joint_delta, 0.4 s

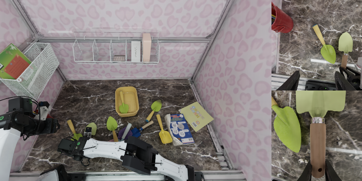R joints 78 141 119 -50 13 77, 149 228 38, 27 26 -93, 1 -96 -27, 23. L joints 20 61 65 -74 5 12, 211 365 206, 33 3 -94, 11 -99 0, 62. Camera -45 -59 803, 64 -1 -77, -1 -100 0

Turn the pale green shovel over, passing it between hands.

R501510482478532507529 L500501501500500499501
